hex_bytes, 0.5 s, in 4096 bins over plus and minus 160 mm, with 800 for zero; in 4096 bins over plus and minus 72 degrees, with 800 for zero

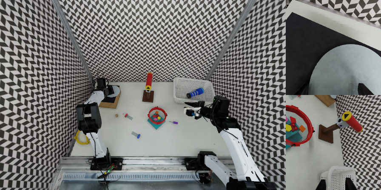R 268 610 396, -65 42 64, 9 -79 61, 27. L -301 767 646, -8 73 68, 95 -15 27, 67. Camera 881, 0 79 62, 100 0 0

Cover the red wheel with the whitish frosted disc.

800800800800800800B587F4894815800800800471
